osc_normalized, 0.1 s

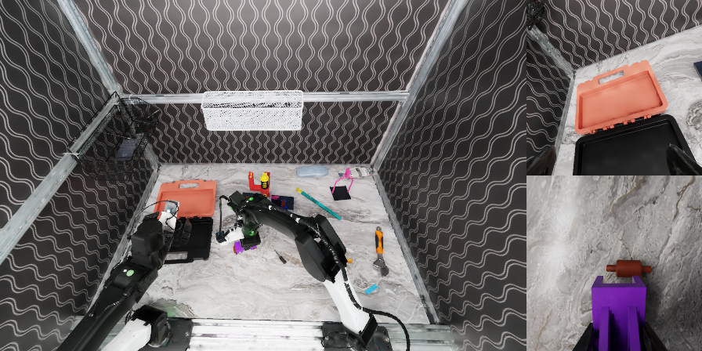R 284 53 56, -10 22 -97, 96 29 -3, 36. L 294 286 221, 91 12 -39, -3 -93 -36, 94. Camera -82 -44 870, 66 4 -75, 3 -100 -3

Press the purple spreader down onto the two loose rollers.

[-0.004, -0.001, -0.012, -0.004, -0.001, 0.000, 1.00, 0.000, 0.000, 0.000, 0.000, 0.000, 0.000, -0.99]
